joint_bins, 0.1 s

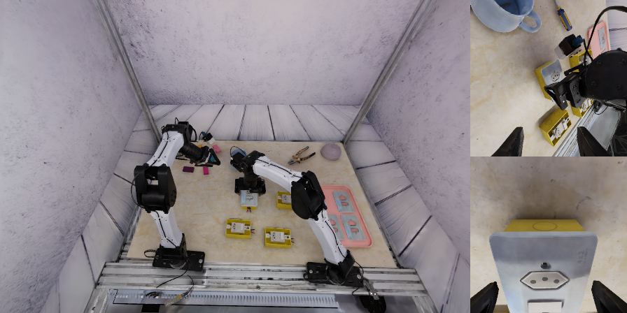R joints 49 136 119 -76 -1 44, 305 35 57, -1 -1 -100, 5 -100 1, 87. L joints 2 105 95 -78 44 16, 352 201 210, 7 -70 -71, -28 -69 66, 49. Camera -186 57 890, 65 6 -76, 9 -100 0

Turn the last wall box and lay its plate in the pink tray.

128 128 128 128 128 128 251 128 128 128 128 128 128 141
